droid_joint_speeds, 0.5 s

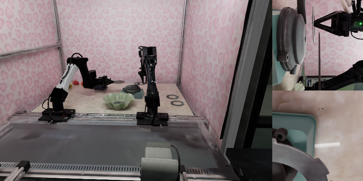R joints 10 128 119 -84 1 11, 418 -236 115, -5 -2 -100, -3 -100 2, 19. L joints -15 136 65 77 75 -96, 405 25 113, -1 -100 2, 2 2 100, 2. Camera -998 -292 536, 94 8 -33, 9 -100 0

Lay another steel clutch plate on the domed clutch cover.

[0.21, 0.00, -0.15, 0.13, 0.01, 0.15, 0.93, 0.00, 0.00, 0.00, 0.00, 0.00, 0.00, 1.00]
